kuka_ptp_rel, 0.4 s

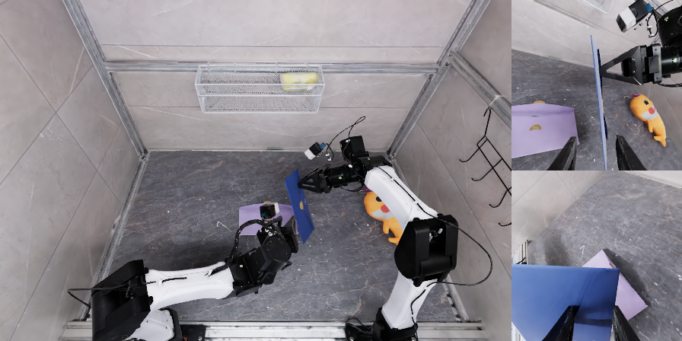R joints 11 107 93 -46 -52 -21, 408 -95 216, 16 83 -53, 77 -44 -46, 36. L joints -67 83 46 18 -43 -38, 264 -28 225, 90 -38 -23, -26 -87 43, 35. Camera -112 65 905, 64 0 -77, 0 -100 1

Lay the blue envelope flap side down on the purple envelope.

R: PTP_REL {A1 0.07, A2 -0.08, A3 -0.23, A4 0.28, A5 0.14, A6 0.05}
R: GRIP(31.3)
L: PTP_REL {A1 0.11, A2 0.06, A3 0.06, A4 0.16, A5 -0.12, A6 0.24}
L: GRIP(36.4)
